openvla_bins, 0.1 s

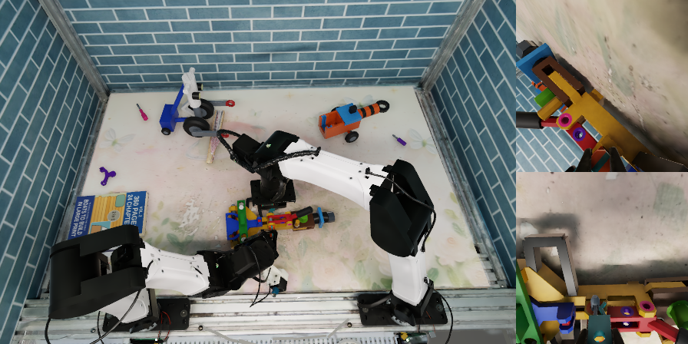R 35 89 817, 1 52 86, 99 -9 4, 16. L 35 162 819, 49 -32 81, -70 41 58, 14. Camera 833, -1 -51 -86

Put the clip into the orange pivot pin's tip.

128 128 129 128 128 128 0 128 128 128 128 128 128 1
